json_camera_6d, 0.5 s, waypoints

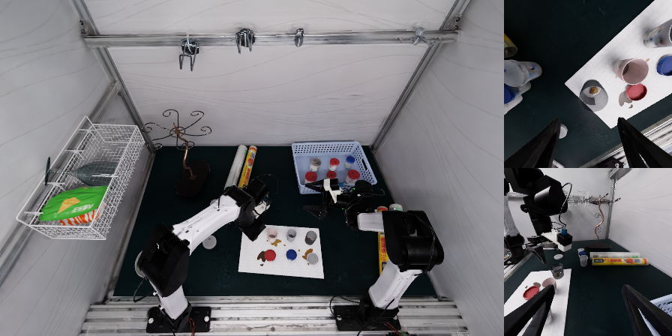R 208 106 864, -98 -15 16, 21 -77 60, 92. L -13 218 854, 10 53 84, 69 57 -44, 79. Camera 905, -1 -62 -78
{"right": {"position": [0.208, 0.106, 0.864], "rotation": [-0.031, -0.624, -0.781, 0.210, -0.768, 0.605], "gripper": 0.092}, "left": {"position": [-0.013, 0.218, 0.854], "rotation": [0.713, -0.628, 0.313, 0.694, 0.568, -0.442], "gripper": 0.079}}

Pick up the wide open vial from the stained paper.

{"right": {"position": [0.208, 0.106, 0.864], "rotation": [-0.031, -0.622, -0.783, 0.210, -0.769, 0.603], "gripper": 0.093}, "left": {"position": [-0.002, 0.210, 0.851], "rotation": [0.698, -0.652, 0.296, 0.706, 0.556, -0.439], "gripper": 0.080}}
